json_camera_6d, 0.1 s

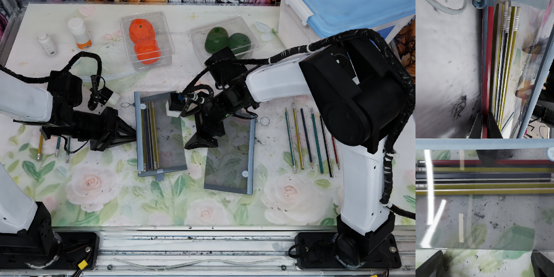R -50 -22 800, -70 43 57, -14 -87 48, 90. L -179 -6 790, 79 19 59, 60 -46 -66, 6. Camera 704, 2 -48 -88
{"right": {"position": [-0.050, -0.022, 0.800], "rotation": [-0.699, -0.255, -0.668, -0.139, -0.868, 0.477], "gripper": 0.090}, "left": {"position": [-0.179, -0.006, 0.790], "rotation": [-0.149, -0.869, 0.472, 0.600, -0.459, -0.655], "gripper": 0.006}}

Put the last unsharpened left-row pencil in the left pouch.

{"right": {"position": [-0.050, -0.022, 0.800], "rotation": [-0.699, -0.255, -0.668, -0.139, -0.868, 0.476], "gripper": 0.090}, "left": {"position": [-0.176, -0.009, 0.787], "rotation": [-0.141, -0.873, 0.467, 0.582, -0.455, -0.674], "gripper": 0.000}}
